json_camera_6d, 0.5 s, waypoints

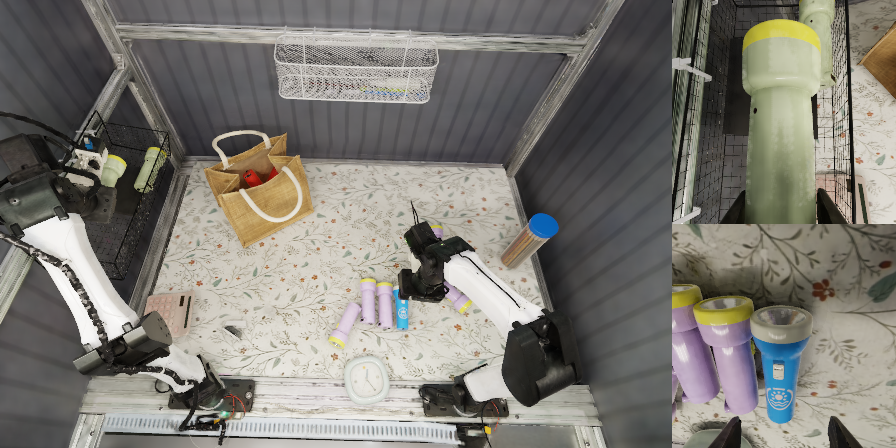R 193 185 914, -14 53 84, 99 11 10, 50. L -476 -47 717, -26 -7 96, 95 18 27, 38. Camera 968, 0 -53 -85
{"right": {"position": [0.193, 0.185, 0.914], "rotation": [0.040, -0.843, 0.536, 0.989, 0.109, 0.098], "gripper": 0.050}, "left": {"position": [-0.476, -0.047, 0.717], "rotation": [0.190, -0.982, -0.018, 0.947, 0.178, 0.266], "gripper": 0.038}}

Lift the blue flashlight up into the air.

{"right": {"position": [0.193, 0.185, 0.914], "rotation": [0.040, -0.843, 0.536, 0.989, 0.109, 0.098], "gripper": 0.049}, "left": {"position": [-0.484, -0.041, 0.715], "rotation": [0.206, -0.978, 0.020, 0.943, 0.204, 0.264], "gripper": 0.000}}
